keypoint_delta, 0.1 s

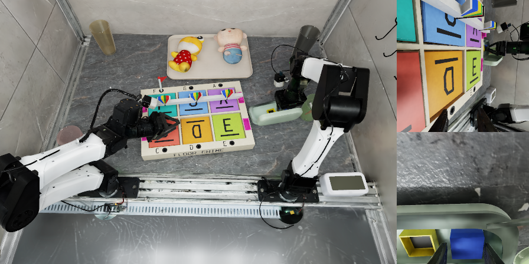R 347 813 522, 0 100 -1, 97 0 24, 39. L -80 721 394, 80 48 36, 50 -87 5, 28. Camera 840, 0 89 45, 100 -1 0

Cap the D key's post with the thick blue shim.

R501508501498500501506499504 L500500500498504500502496500
